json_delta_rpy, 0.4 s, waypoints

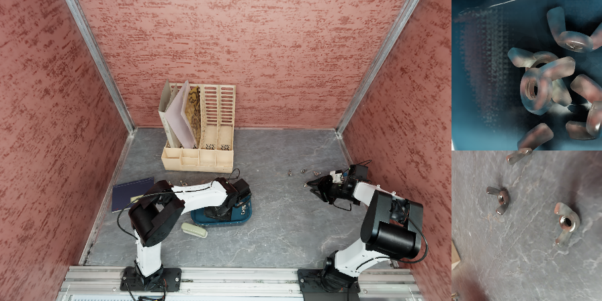R 336 -312 73, 51 55 -66, -46 -47 -75, 31. L 229 94 37, 17 22 -96, -13 -96 -25, 9. Camera -135 51 896, 63 0 -78, 1 -100 0

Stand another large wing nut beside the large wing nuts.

{"right": {"position": {"x": -37.1, "y": 84.2, "z": 6.9}, "rotation": {"roll": -19.0, "pitch": 12.5, "yaw": -7.0}, "grip": 0.36}, "left": {"position": {"x": 0.8, "y": -0.4, "z": 114.8}, "rotation": {"roll": -16.9, "pitch": 3.9, "yaw": 5.7}, "grip": 0.05}}
